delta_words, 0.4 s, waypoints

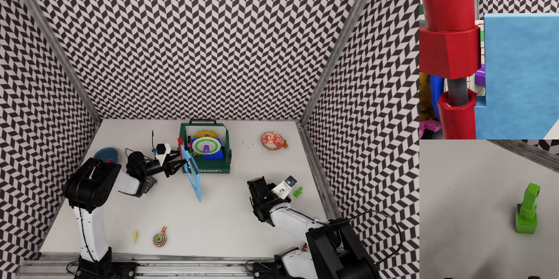R 292 795 380, 63 53 57, 63 7 -77, 45. L -114 733 510, 91 -1 41, 41 -1 -91, 42. Camera 870, 0 77 64, 100 0 0

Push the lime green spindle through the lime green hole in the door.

R right 20 down 17 near 20 tipnear 2 cw 5 tipright 4 open 1 L right 0 tipaway 0 close 42
